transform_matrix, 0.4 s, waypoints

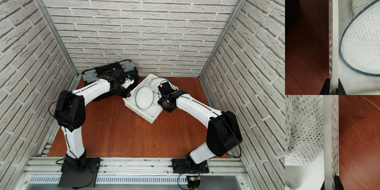R 332 -175 127, 41 0 -91, -59 -76 -27, 9. L 414 66 130, 28 -44 -85, -59 -78 20, 9. Camera -118 -12 816, 62 -2 -79, 0 -100 3
right matrix: 0.694 -0.593 0.408 0.332 -0.650 -0.760 0.002 -0.175 0.309 -0.267 -0.913 0.127; gripper: 0.009
left matrix: 0.755 -0.590 0.285 0.414 -0.447 -0.782 -0.435 0.066 0.480 0.201 -0.854 0.130; gripper: 0.009

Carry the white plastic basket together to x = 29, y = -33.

right matrix: 0.685 -0.598 0.416 0.207 -0.656 -0.755 -0.007 -0.111 0.318 -0.268 -0.909 0.119; gripper: 0.000
left matrix: 0.751 -0.597 0.281 0.291 -0.454 -0.777 -0.437 0.129 0.479 0.201 -0.854 0.119; gripper: 0.000
